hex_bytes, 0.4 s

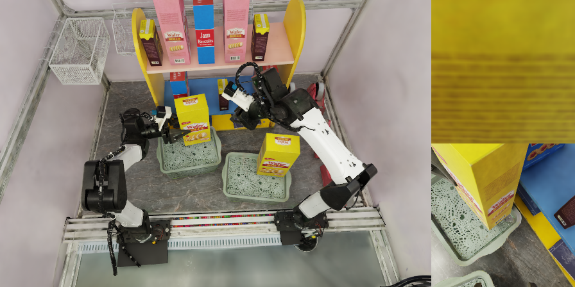R 55 665 455, -59 74 32, 47 -1 88, 32. L -126 766 485, 97 3 22, 22 -4 -97, 57. Camera 992, -1 88 47, 100 2 0

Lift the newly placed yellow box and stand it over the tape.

7FD8047E48178067E2AA87557FD80D7F67FF7F780D
